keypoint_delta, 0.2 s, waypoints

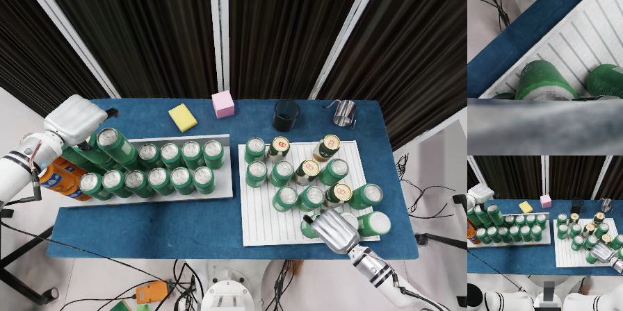R 257 760 85, -11 99 9, -77 -14 62, 61, tips -26 85 131, -36 135 143, -42 84 99, -60 84 95, -65 80 62. L -328 556 290, 8 99 11, 56 -14 82, 89, tips 19 74 139, 30 151 143, 34 83 89, 46 79 72, 62 74 65. Camera 861, 0 93 38, 100 0 0

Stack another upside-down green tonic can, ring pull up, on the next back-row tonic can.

R500500500464493530536507470i500500500r500500500 L500500500504499505496501495t500500500i500499500
